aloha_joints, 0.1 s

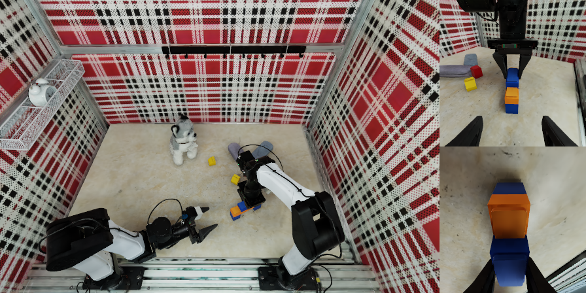R joints 24 92 66 -64 -7 88, 246 -175 82, -5 11 -99, -91 -43 0, 31. L joints -63 92 13 72 0 1, 173 -32 121, 45 -88 -13, -89 -45 0, 66. Camera -119 -73 887, 63 1 -78, 0 -100 -1
[-1.092, 1.606, 0.224, 1.255, 0.001, 0.012, 0.70, 0.422, 1.612, 1.146, -1.112, -0.122, 1.536, 0.33]

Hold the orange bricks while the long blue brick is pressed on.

[-1.092, 1.606, 0.224, 1.255, 0.001, 0.012, 0.70, 0.390, 1.625, 1.155, -1.125, -0.174, 1.503, 0.00]
